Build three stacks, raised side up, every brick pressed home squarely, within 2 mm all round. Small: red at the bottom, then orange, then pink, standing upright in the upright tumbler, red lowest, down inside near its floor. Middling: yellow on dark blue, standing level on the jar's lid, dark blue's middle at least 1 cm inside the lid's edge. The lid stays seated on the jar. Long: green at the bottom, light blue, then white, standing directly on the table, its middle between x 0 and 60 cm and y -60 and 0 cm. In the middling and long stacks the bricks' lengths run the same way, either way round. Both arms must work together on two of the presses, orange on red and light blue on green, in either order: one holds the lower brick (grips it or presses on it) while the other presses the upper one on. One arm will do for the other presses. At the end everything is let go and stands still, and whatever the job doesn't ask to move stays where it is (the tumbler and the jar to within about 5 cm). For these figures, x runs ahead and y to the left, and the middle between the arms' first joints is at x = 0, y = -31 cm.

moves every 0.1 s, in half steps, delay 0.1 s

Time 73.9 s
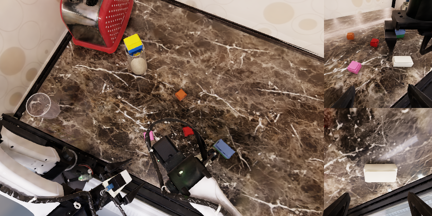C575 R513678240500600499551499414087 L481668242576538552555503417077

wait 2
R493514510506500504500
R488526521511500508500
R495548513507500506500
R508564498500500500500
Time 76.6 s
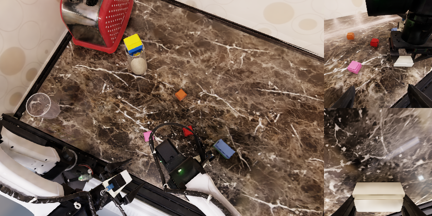C575 R515691239501600499552499415062 L481668242576538552555503417077

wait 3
R508482494497498499490
R515466491494496496490
R545436506494484496490
R569408525496470500490
R594406551502460504490
R611420559503452505490
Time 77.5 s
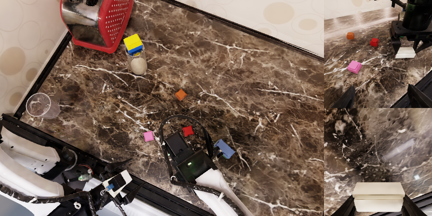C575 R524682244501600497555497416062 L481668242576539552555503417077

R620446559503452501490
R617460562503454501490
R597474561505462502490
R581490560507472501490
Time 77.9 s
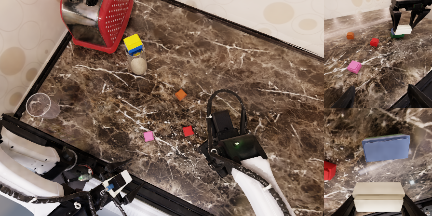C575 R545676255501600500564499423062 L481668242576539552555503417077

R548506533503478501490
R525512517500484500490
R506504513501486502490
R501500511503490501490
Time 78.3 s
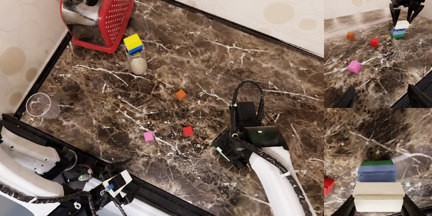C575 R552678257501600498568498427062 L481668242576539552555503417077

R496496511503492501490
R496494511505494502490
R496494511505494502490
R496494511505494502490
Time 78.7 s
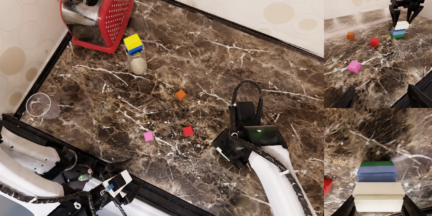C575 R552678258501600498569497428062 L481668242576539552555503417077

R495494509
R497494508
R496494506
R496494506
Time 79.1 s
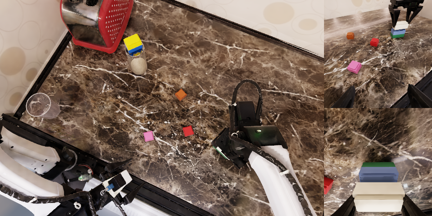C575 R552678258501600498571498429062 L481668242576539552555503417077

R497494504
R497494504
R496496502
R498496501
hold
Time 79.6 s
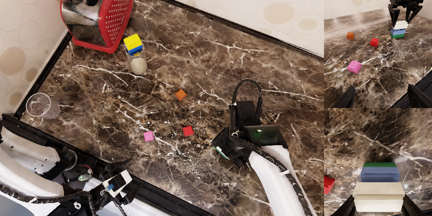C575 R552678259500600499571499429062 L481668242576539552555503417077

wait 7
R505504502
R508508503497502499490
R511510504
R511512506
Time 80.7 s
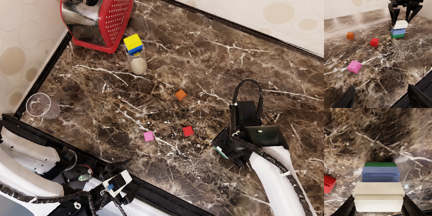C575 R552677259500600500571500429062 L481668242576539552555503417077

R509512505
R508514503
R505514502
R505514502
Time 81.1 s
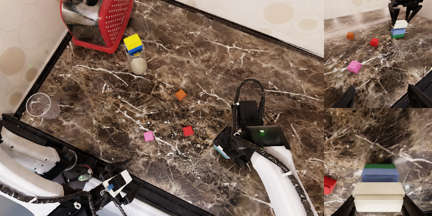C575 R553677259500600501570500429062 L481668242576539552555503417077

R504514500
R504514500
R504512500
R504508500
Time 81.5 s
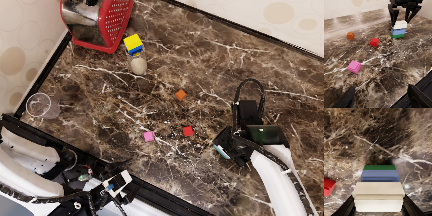C575 R553679259500600499570499429062 L481668242576539552555503417077

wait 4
R499504498
R499508498496498500490
R498510496
R497514495493498499490
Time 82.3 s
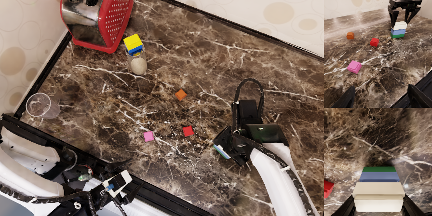C575 R554680260500600498571498429062 L481668242576539552555503417077

R499510494
R499514494493500499490
R498514492493500499490
R498514492
